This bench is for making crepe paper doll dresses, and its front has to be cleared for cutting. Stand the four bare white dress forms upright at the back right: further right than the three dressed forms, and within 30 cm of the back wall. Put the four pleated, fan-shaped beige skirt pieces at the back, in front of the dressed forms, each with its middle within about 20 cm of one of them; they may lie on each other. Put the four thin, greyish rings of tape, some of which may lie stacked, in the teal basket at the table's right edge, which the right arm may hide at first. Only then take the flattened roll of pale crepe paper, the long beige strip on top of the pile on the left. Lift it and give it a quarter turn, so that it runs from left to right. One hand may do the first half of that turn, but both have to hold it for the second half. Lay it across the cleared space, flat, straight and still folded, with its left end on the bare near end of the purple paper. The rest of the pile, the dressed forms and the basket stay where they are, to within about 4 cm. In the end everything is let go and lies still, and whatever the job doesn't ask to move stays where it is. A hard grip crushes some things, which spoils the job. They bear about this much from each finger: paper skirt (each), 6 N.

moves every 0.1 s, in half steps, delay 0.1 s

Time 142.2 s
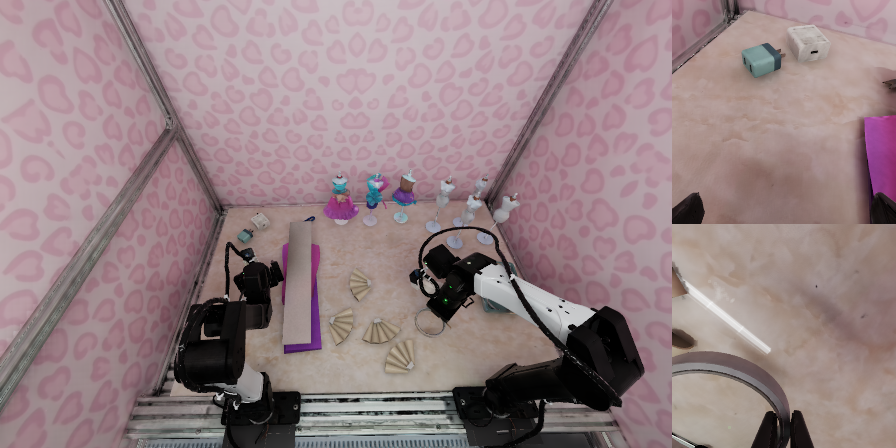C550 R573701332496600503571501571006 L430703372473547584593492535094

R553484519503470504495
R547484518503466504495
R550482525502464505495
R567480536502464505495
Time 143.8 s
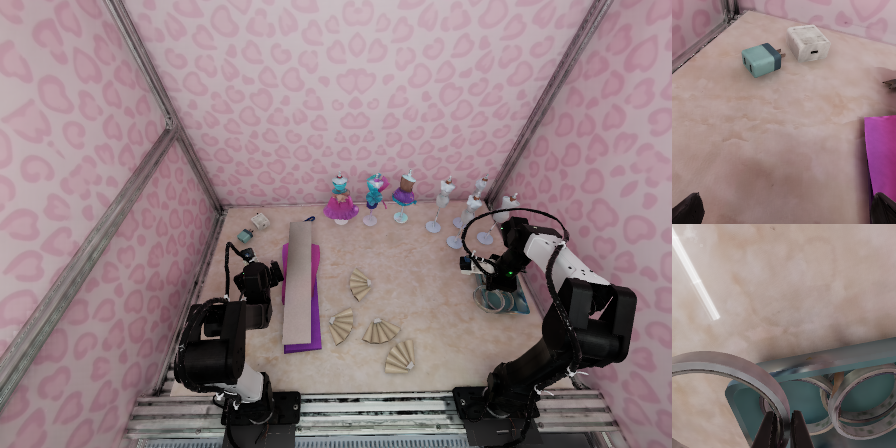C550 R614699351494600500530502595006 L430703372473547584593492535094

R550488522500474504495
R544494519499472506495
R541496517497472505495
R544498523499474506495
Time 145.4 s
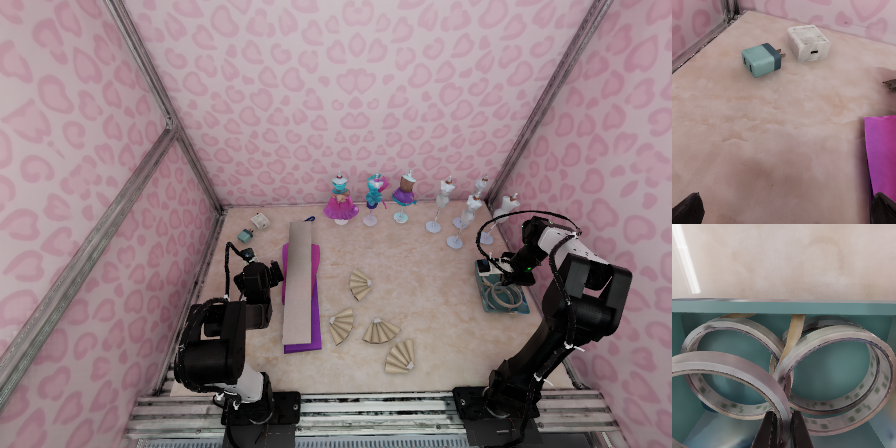C550 R629708358493600499511502599006 L430703372473547584593492535094

R491502500
R490502497
R490502497
R490502497
R492502498
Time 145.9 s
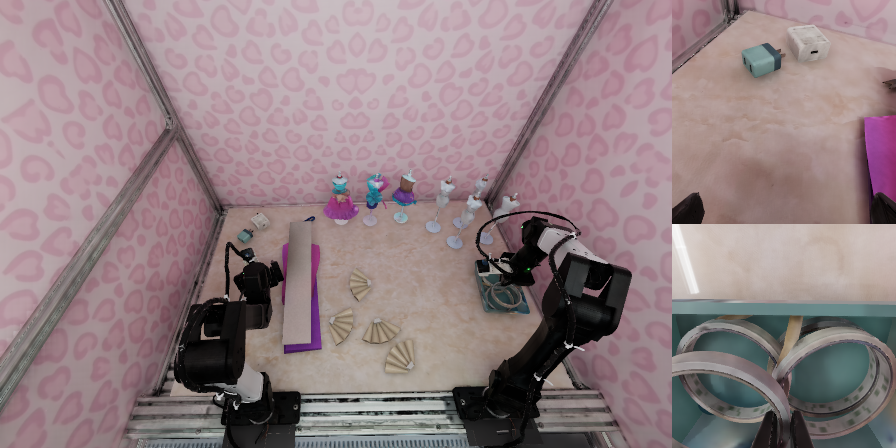C550 R629708358493600499511501599006 L430703372473547584593492535094

R493500496
R496502495
R497500496
R497500496
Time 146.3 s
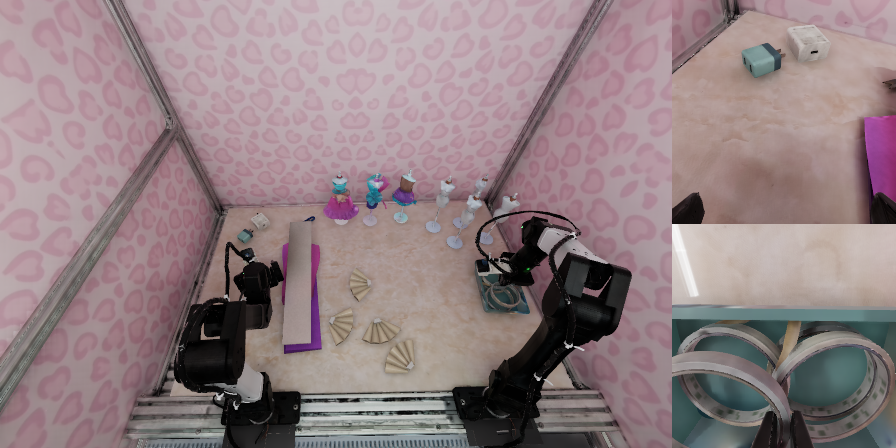C550 R629708358492600500511501599006 L430703372473547584593492535094

R497500496
hold
hold
hold
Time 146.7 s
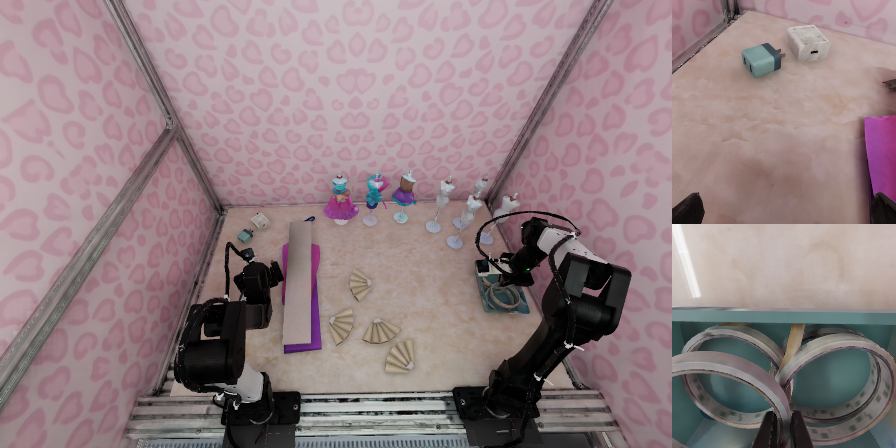C550 R628708358491600499510502599006 L430703372473547584593492535094

hold
hold
R502500501500500500517
R502500501500500500517
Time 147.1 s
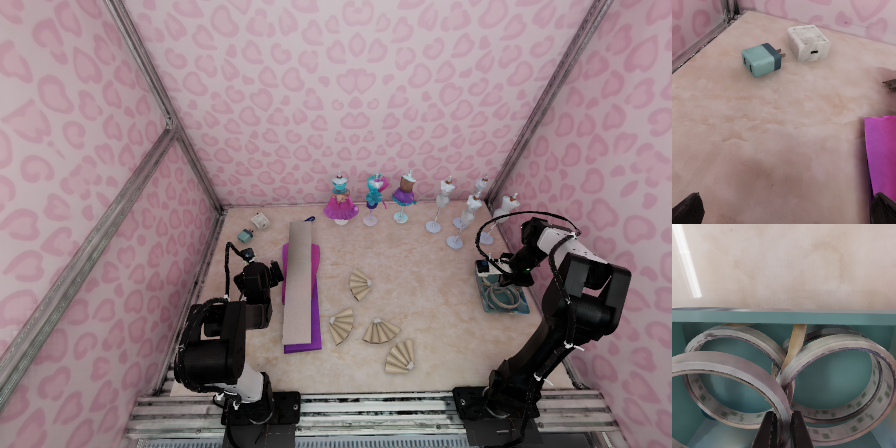C550 R628708357491600499510502599009 L430703372473547584593492535094

R502500501500500500513
hold
hold
hold
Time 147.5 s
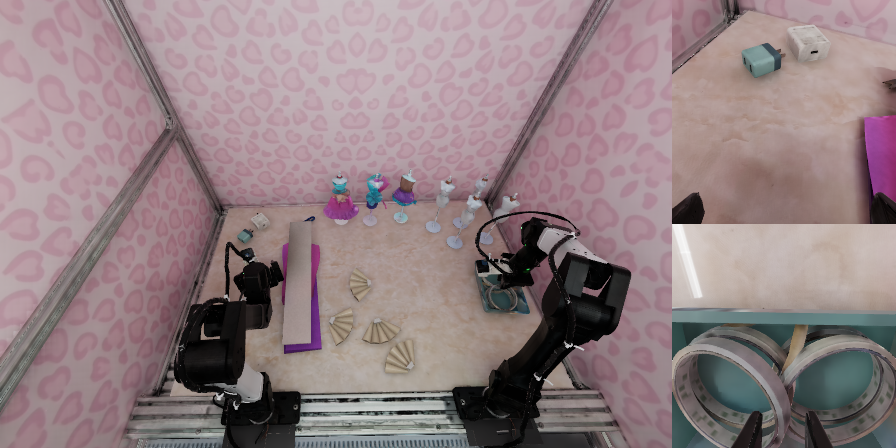C550 R628709357491600498510503599022 L430703372473547584593492535094

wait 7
R499470502
R496442503500502500500
R466442500502512501500
R437456496502524501500
R420474489501528503500
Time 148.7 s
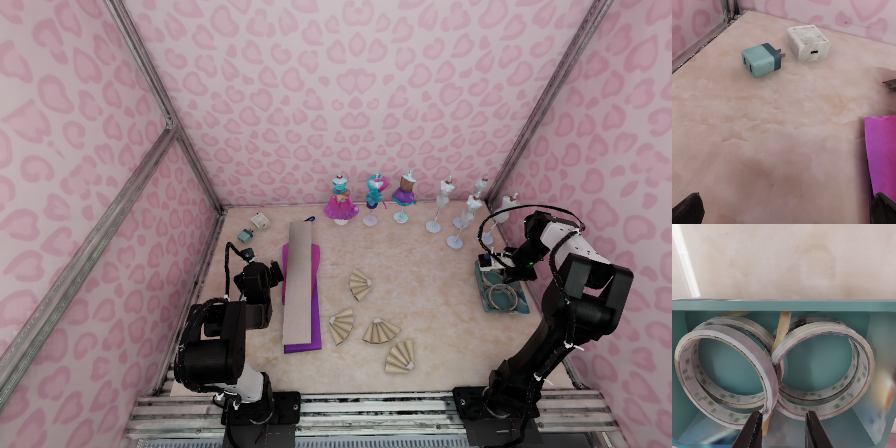C550 R626703359491600499513502599022 L430703372473547584593492535094

R411480489503534504500
R413488492504542505500
R412492496505546503500
R408494503510548503540
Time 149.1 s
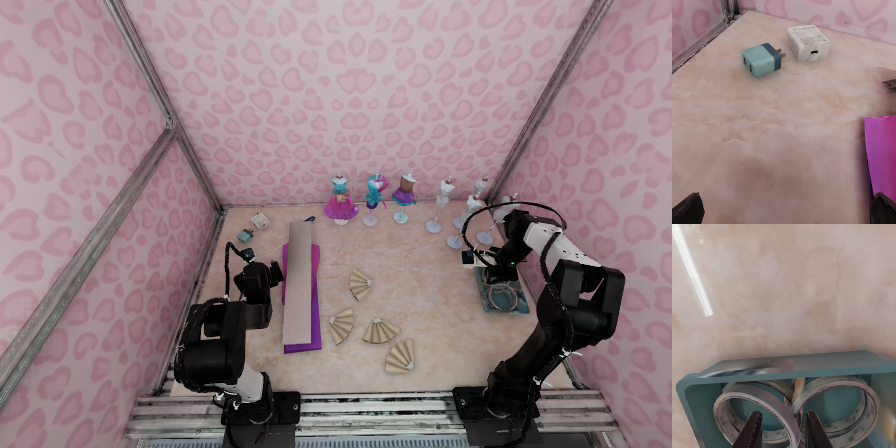C550 R610702357490599498528505596031 L430703372473547584593492535094

R409492508512548502540
R410492511512550502540
R411492514514550503528
R411494514514552503519
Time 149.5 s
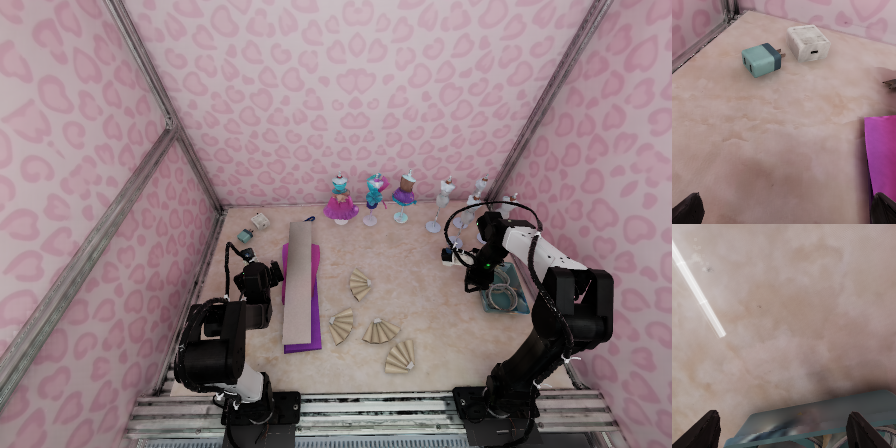C550 R596702357490600501543504590084 L430703372473547584593492535094

R412494512514552503505
R413492515514552503500
R415490516514552503500
R416492517515552501500
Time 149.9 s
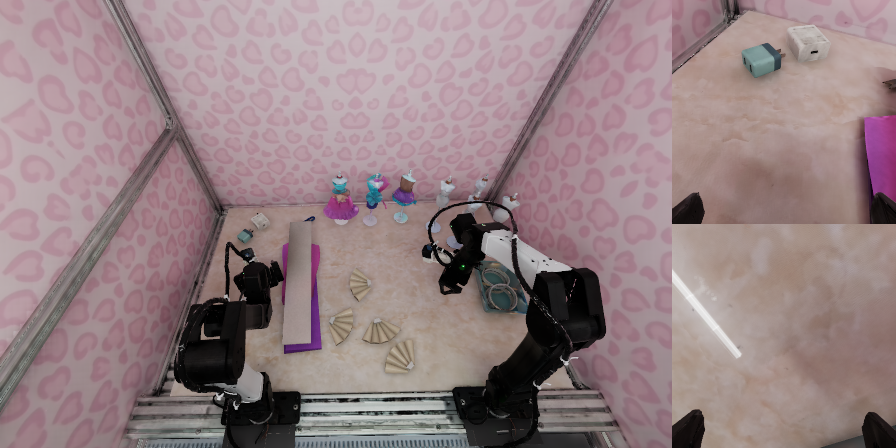C550 R581703357489599504559503581089 L430703372473547584593492535094

R418492518515552501500
R417494519515552501500
R416496521514552503500
R415498527514552503500
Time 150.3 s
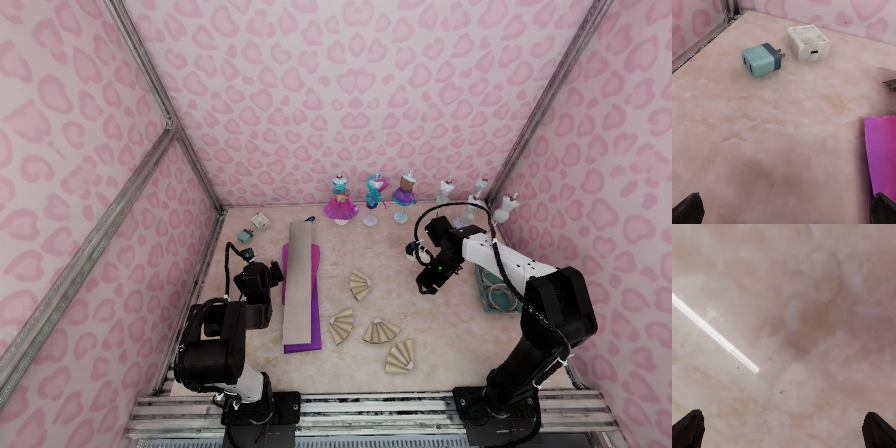C550 R567703356491599508573502568089 L430703372473547584593492535094

R414498529514552503500
R412498530514552503500
R410496529516552504500
R411496527517552502500
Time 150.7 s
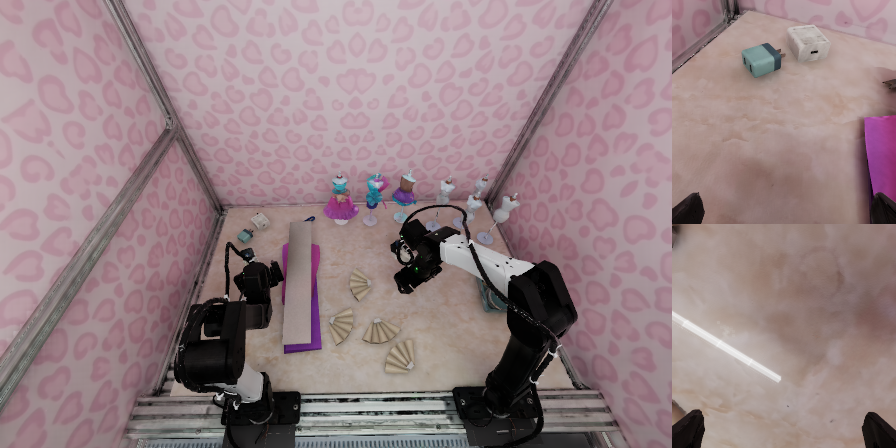C550 R552704356492599510585501553089 L430703372473547584593492535094

R411496527516552504500
R413496528516552504500
R413496526514552503500
R415496523514552503500
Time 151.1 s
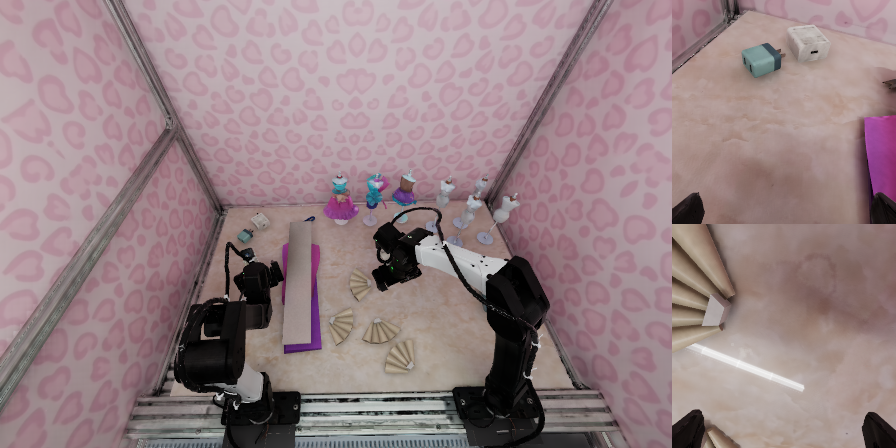C550 R537705358494599515593500536089 L430703372473547584593492535094

R445496518513540500500
R453496516512536499500
R462496516512534499500
R456496519512532499500
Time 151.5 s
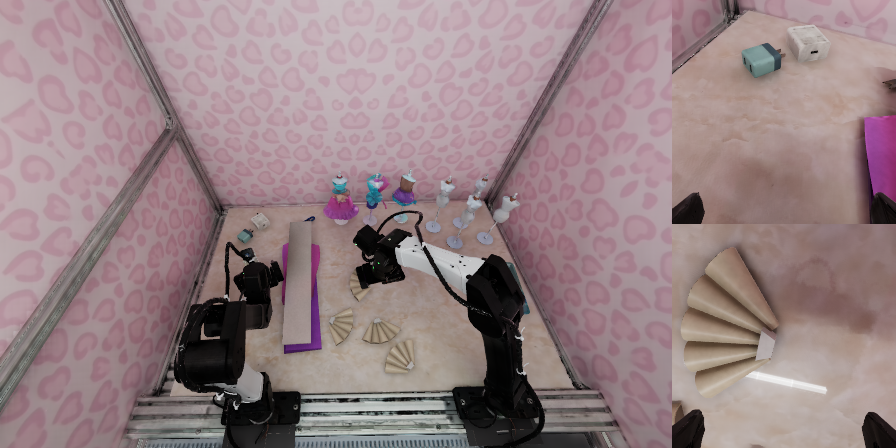C550 R527705359496598517598500520089 L430703372473547584593492535094

R458498514512528499500
R467498512510524498500
R475496514510522498500
R481496515510518498500
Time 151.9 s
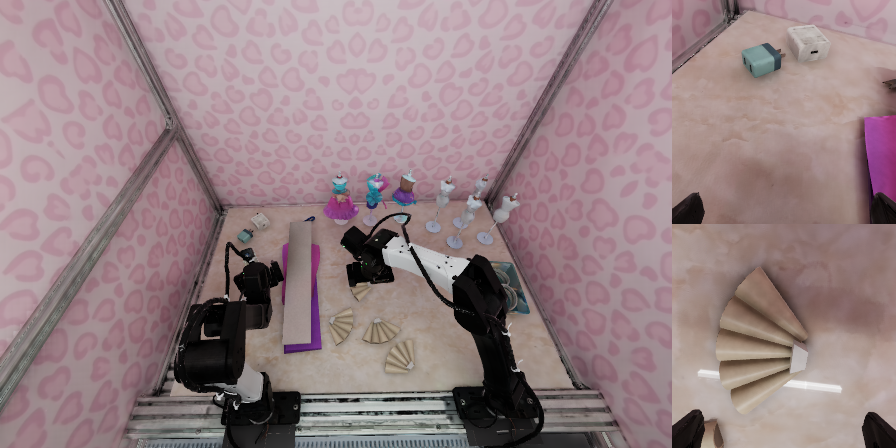C550 R521706359498598518599500511089 L430703372473547584593492535094

R484496514512516499500
R484496514512514499500
R482496513512514499500
R478496516512512499500
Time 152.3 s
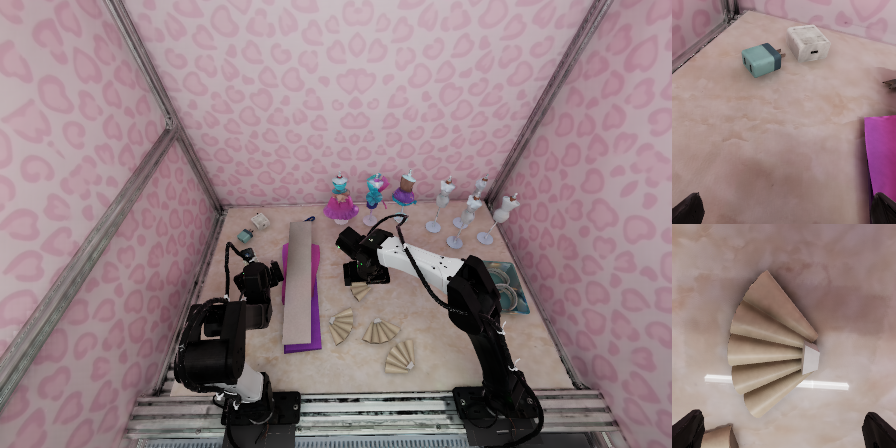C550 R518706359498598519600501505089 L430703372473547584593492535094

R485496515510510498500
R491496513510508498500
R498496512510506498500
R498496512510506498500
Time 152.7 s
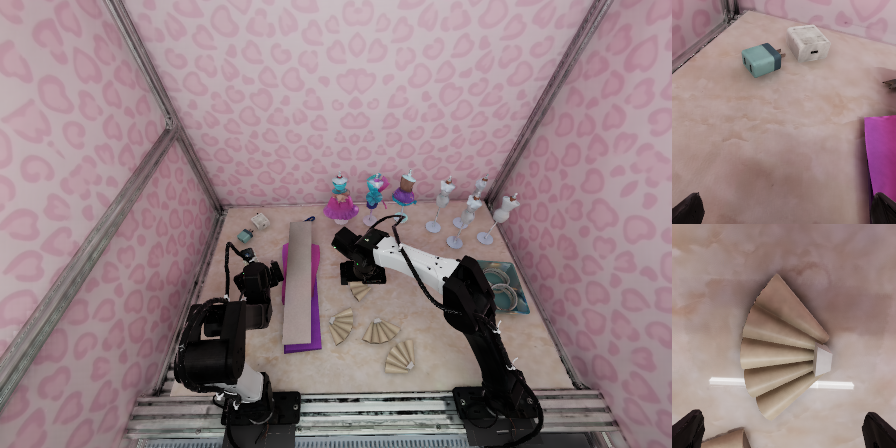C550 R517706359499598519600501504089 L430703372473547584593492535094

R497496514510506498500
R497496514510504498500
R496496512510504498500
R495498509507502499500
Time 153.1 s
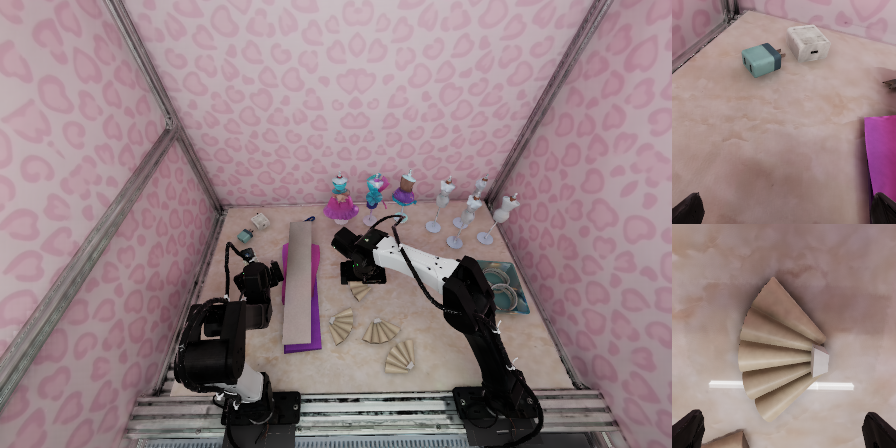C550 R517705359500598521600499502089 L430703372473547584593492535094

R496498507
R497500505
R497500505
hold
